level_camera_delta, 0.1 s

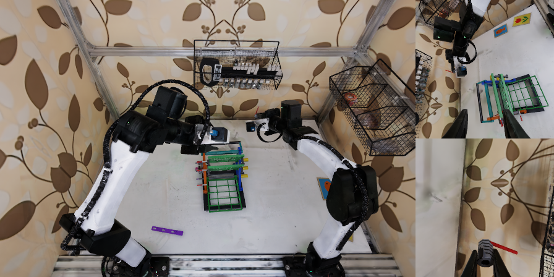R 218 654 655, -41 44 80, -8 -89 45, 16. L 17 479 386, 75 61 27, -12 53 -84, 40. Camera 898, 0 77 63, 100 0 0

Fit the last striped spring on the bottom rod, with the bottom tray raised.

R441435469534470512484 L499507494495501502501
